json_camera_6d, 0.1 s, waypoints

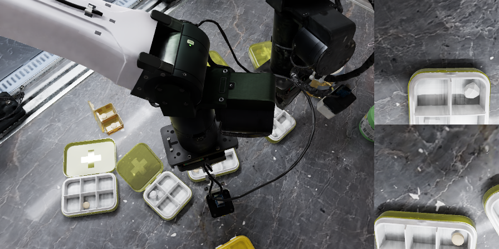R 29 60 529, 16 51 85, -95 30 0, 12. L 179 -43 591, 14 63 76, -75 57 -33, 7. Camera 569, 0 -46 -89
{"right": {"position": [0.029, 0.060, 0.529], "rotation": [0.252, 0.810, -0.530, -0.955, 0.297, -0.002], "gripper": 0.012}, "left": {"position": [0.179, -0.043, 0.591], "rotation": [0.646, 0.527, -0.553, -0.751, 0.571, -0.333], "gripper": 0.007}}

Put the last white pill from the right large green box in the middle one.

{"right": {"position": [0.030, 0.061, 0.541], "rotation": [0.260, 0.815, -0.518, -0.954, 0.301, -0.006], "gripper": 0.000}, "left": {"position": [0.178, -0.043, 0.591], "rotation": [0.641, 0.526, -0.559, -0.754, 0.568, -0.330], "gripper": 0.008}}
